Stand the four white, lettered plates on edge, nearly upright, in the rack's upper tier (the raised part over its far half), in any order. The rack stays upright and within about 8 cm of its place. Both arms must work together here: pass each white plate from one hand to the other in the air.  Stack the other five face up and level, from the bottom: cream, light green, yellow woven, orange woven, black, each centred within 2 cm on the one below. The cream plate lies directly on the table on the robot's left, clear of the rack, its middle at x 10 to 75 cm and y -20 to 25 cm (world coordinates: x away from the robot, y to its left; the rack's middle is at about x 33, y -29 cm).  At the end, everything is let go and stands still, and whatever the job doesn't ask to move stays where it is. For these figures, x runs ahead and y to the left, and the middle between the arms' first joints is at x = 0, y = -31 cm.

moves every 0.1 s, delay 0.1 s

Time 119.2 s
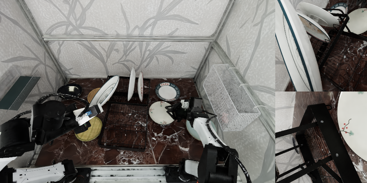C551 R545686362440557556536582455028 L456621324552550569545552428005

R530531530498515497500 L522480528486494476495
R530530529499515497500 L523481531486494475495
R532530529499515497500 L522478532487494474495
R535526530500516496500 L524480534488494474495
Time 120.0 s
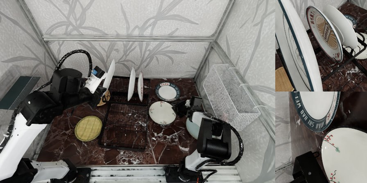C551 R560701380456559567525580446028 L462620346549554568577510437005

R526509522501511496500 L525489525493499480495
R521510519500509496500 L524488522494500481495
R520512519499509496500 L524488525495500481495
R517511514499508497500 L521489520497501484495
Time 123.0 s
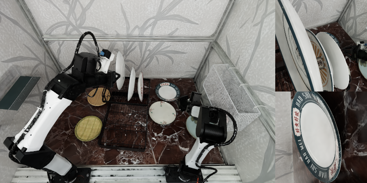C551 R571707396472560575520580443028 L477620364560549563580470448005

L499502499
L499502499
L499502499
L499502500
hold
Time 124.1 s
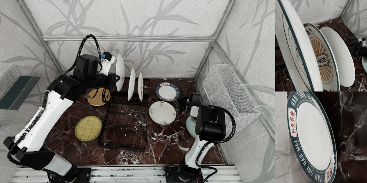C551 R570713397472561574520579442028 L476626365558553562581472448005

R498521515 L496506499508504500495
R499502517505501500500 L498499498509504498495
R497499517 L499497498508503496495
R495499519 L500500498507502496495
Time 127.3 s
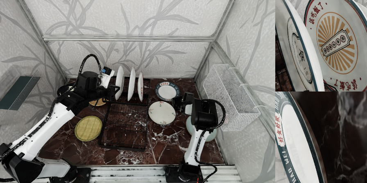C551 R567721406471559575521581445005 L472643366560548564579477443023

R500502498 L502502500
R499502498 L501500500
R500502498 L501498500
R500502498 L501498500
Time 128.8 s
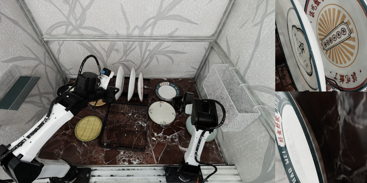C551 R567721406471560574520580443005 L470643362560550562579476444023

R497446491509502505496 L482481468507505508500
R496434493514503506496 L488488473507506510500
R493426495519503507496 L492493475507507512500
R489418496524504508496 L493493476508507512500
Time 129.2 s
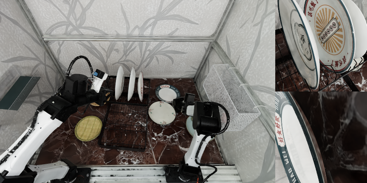C551 R566718398470564571514577437005 L465638354560550563578483440023

R491424504525502505496 L494491482508505509500
R490421506528502506496 L493490482509504509500
R493429514528500503496 L494491488507502507500
R493434515526499502496 L494492491506501505500
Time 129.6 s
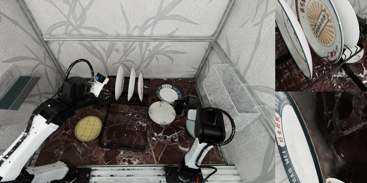C551 R564711392471560574504579438005 L465637349560552561574491434023

R490428509528499502496 L494492489507502507505
R486421499530499504496 L495491485509503508505
R487423500530498503496 L495491486508503507500
R491428511529497501496 L493491491507501505500
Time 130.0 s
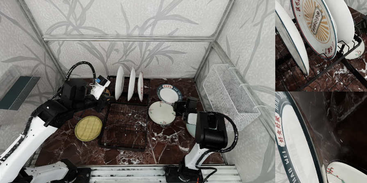C551 R563707387470556577498581441005 L465637346560553560572498431027

R490427509530498502496 L493493490507502506500
R490432506528498501496 L494494491506502506500
R488425495529497502496 L495494486507503508500
R491427503529497501496 L494494489506502506500
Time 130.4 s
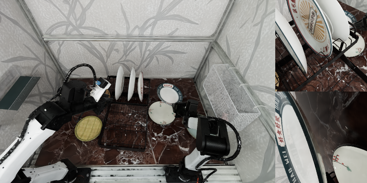C551 R561703383470551581493583445005 L465636344559553561570503429027

R490422496531497502496 L494493487508503507500
R490420490532496503496 L494492485509504509500
R491427492530496501496 L494492487508503507500
R492430500528496500496 L494494491506501506500
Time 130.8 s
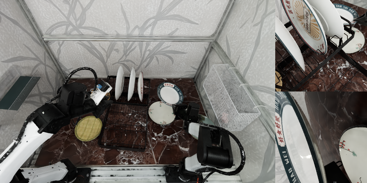C551 R559696377469544584489586451005 L466635341559554560566510426027

R493429497529495499496 L493493491507501507500
R492426485530494500496 L494493487508503508500
R492429487530494499496 L494492488508503507500
R493426485531494499496 L492491487509503507500
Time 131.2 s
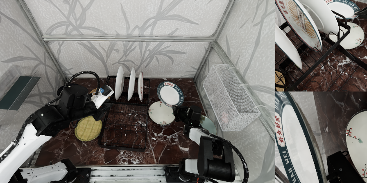C551 R558690372467537587487589457005 L466636338559555559562516423027

R493434491528494499496 L492492490508502506500
R493433482529493498496 L493493488508503507500
R492429476531491497496 L493494486509504509500
R491426468532489496496 L494494484510505510500
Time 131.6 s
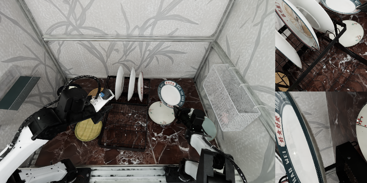C551 R557684366464528589485592465005 L466635335559555560558524422027

R490433475529490496496 L493493487508503508500
R488438472527488495496 L491493488509503508505
R486444467526487494496 L491493488509503509505
R487444459526487493496 L492494485510505510500
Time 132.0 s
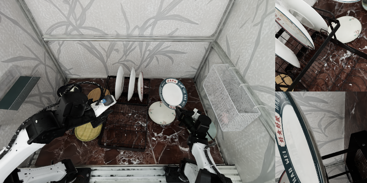C551 R557674358459515590486596477005 L467634331558556559551532420030

R486448467525488492496 L491493489509503508500
R482450466524486491496 L491494489509503508500
R479454462522485490496 L491494488510503509500
R478455456522485489496 L492494485510504510500
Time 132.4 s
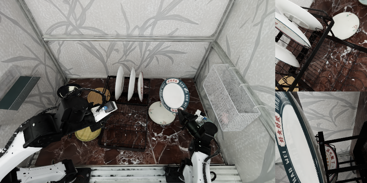C551 R556666349453505588488599488005 L467634327558557559542540419031

R480459463521487488496 L490493490509502507500
R474463463519485487496 L489493492509502507500
R470469462516484486496 L489494491510503508500
R468466457518484484496 L491495487510505510500
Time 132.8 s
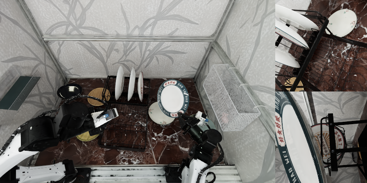C551 R552659339444498583492600497005 L467634323557557559534548419031

R462467456518481482496 L491496485511506511500
R458469457517479481496 L490497485512506512500
R464472465516482483496 L489497489511504510500
R462477468516481482496 L488497489512505511500
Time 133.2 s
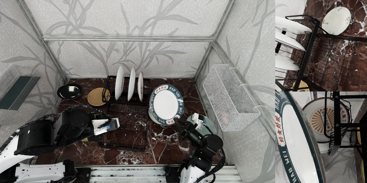C551 R543656328432498573500600502005 L468634317558558557521557421031

R461483471516480483496 L488498489514505512500
R459486473513479481496 L490500485515507514500
R462490478511481481496 L490501486515508514500
R468493484505486479496 L489504488516507515500
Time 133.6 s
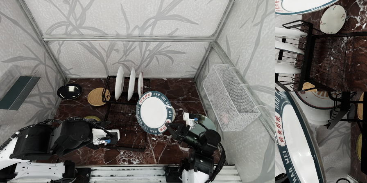C551 R531654319416505554508600504005 L469634311558558557506566425031

R473497487502490478496 L489505490516507515500
R479495489501494477496 L491507490516507515500
R484492492500496477496 L492510492517506516500
R488486498500498479496 L495513494517506516500
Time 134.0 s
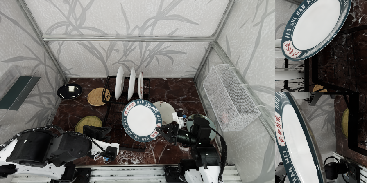C551 R521657314411528537527596493005 L470634305559558557490575434031

R490481504501500483496 L497514496516505516500
R493478507504501488496 L497512500514503514500
R494474508506501493496 L498509502512502511500
R494470509508501498496 L497508503511501509500
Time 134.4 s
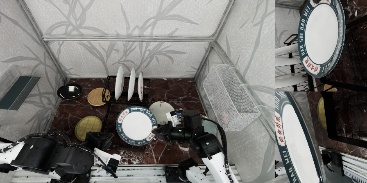C551 R518660312419552527548585480005 L471637302556558558475579445031

R492466509509500500496 L498508503510501508500
R489465509509500502496 L499507503509501508500
R488463509509499503496 L500507503509501507500
R488463509510499504496 L500506503508501506500
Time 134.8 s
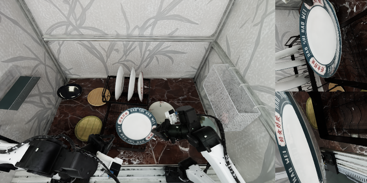C551 R517660313425562523556578473005 L473639301554559560468581450031

R491464509512499506496 L498504503507500505500
R492465507513499508496 L498501504506499503500
R493466506514499509496 L497499505505499502500
R492465506515499510496 L496499505505499501500
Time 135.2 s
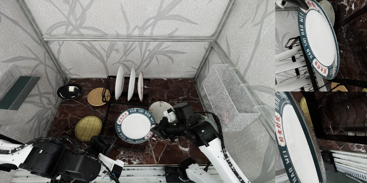C551 R516660314428566520559574468005 L473640300553559561465581453031

R491464507516498510496 L496499505504499501500
R491463507517498510496 L496499505504498501500
R491465508516498510496 L496498504503499500500
R492472509514498508496 L497498503
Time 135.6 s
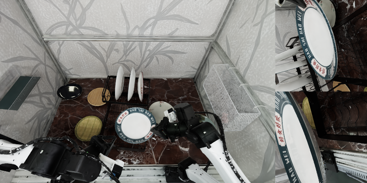C551 R516657313426564522558576471005 L473640301552558562464581454031

R493481509510498506496 L497499502
R494488507506498505496 L499499501
R495491505505498504496
R496494504503499502496
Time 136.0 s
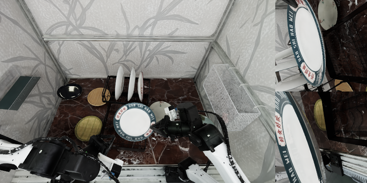C551 R515652314423558527554581478005 L472639301552557563464582456031

R498497502
hold
hold
hold
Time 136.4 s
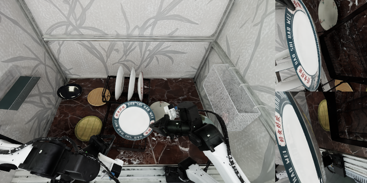C551 R514651315422556528552583480005 L472639301553557563464582456031

hold
L506506508501500502500
L511512517502500503500
L517519525502500504500
L523520526501502503500
L525516520500504501500
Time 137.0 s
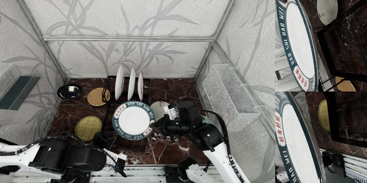C551 R514651315422556528552583480005 L474644308547557567462582457031

L527513515499505499500
L522508507499506499468
L516503502499505498468
L510500498499504498487
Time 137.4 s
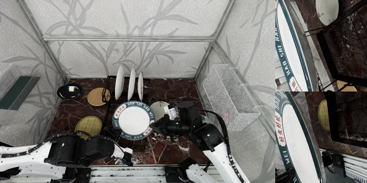C551 R514651315422556528553583480005 L479648314547558567460581458009

L508499498498502498495
L508499498498502497495
L508499498498502497495
L508499498498502497495
L507498498498501497495
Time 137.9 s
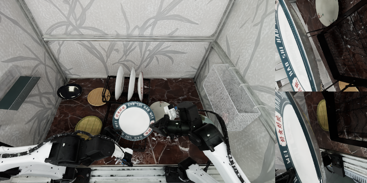C551 R515651315422557528553582480005 L479649314547558567459581459005

R500500501501500501525 L507498498498501497495
R499499501501500501525 L507498498499501497495
R499500501500500501518 L505498499
R500503500 L500495500
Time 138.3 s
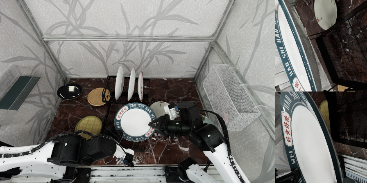C551 R514650315422555529552583481029 L481650313549559565459581458005

R500504499 L499496501
R501505499 L497497501
R510499496 L496498501
R519494493 L496498501
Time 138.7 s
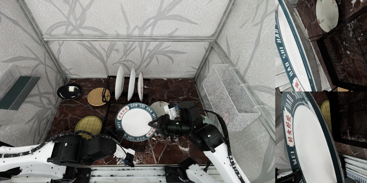C551 R514650315421554529551584482029 L482649313550558564460581457005

R533496493498504498500 L496498502
R540502493498507496500 L495499502
R532509490496505496500 L494500502
R524523492495504496500 L491494498500498500495
